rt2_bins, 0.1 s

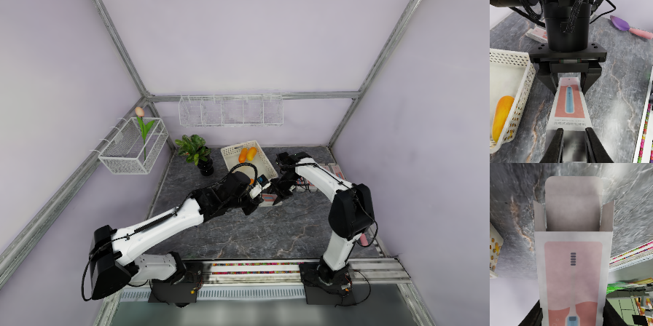R 275 -96 135, -29 47 -84, -86 -50 2, 47. L 233 -31 226, 36 -67 -65, -88 -48 2, 19. Camera -47 22 791, 64 1 -77, 1 -100 0

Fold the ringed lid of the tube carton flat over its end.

0 128 128 128 128 128 128 151 129 128 126 129 129 128 198
